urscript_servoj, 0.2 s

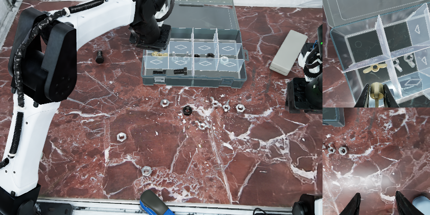R joints 1 69 56 -61 1 1, 247 -303 141, 28 -1 -96, 0 -100 1, 49. L joints -29 132 114 -48 0 -15, 474 36 72, 34 -19 -92, -27 -96 9, 19. Camera -124 -5 708, 53 3 -85, 5 -100 0
servoj([0.0253, 1.2049, 0.9819, -1.0580, 0.0125, 0.0148]) # right
rq_move(122) # right
servoj([-0.5075, 2.3108, 1.9815, -0.8305, -0.0077, -0.2592]) # left
rq_move(203) # left

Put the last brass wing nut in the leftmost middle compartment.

rq_move(121) # right
servoj([-0.5125, 2.3281, 1.9271, -0.7022, 0.0028, -0.2625]) # left
rq_move(237) # left
